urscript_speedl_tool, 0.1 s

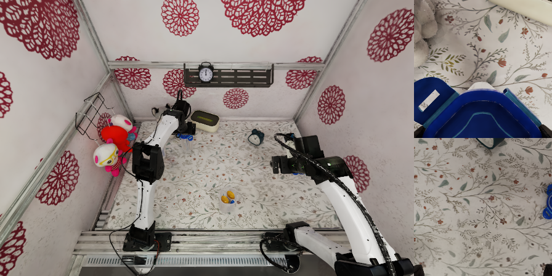R 321 617 379, -4 82 57, 100 0 8, 92. L -123 733 653, 5 91 42, 100 -3 -5, 86. Camera 879, 0 77 64, 100 0 0

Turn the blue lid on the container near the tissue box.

speedl(in_tool([0.000, 0.000, 0.000, 0.00, 0.00, 0.00]), a=5) # right
rq_move(0) # right
speedl(in_tool([0.000, 0.000, 0.000, 0.00, 0.00, 0.00]), a=5) # left
rq_move(39) # left
